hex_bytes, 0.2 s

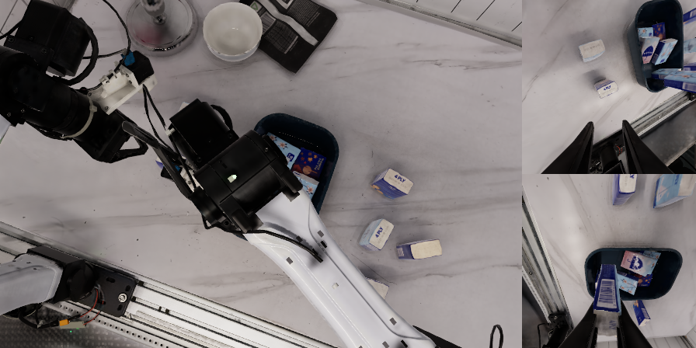R -22 583 89, -1 100 6, 36 -6 93, 18. L -201 576 180, 36 93 -3, 73 -30 -62, 39. Camera 751, 0 98 22, 100 0 0

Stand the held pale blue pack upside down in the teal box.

7FD7FA8358137FA7FBD9680D7FE7EC80980880C8EB
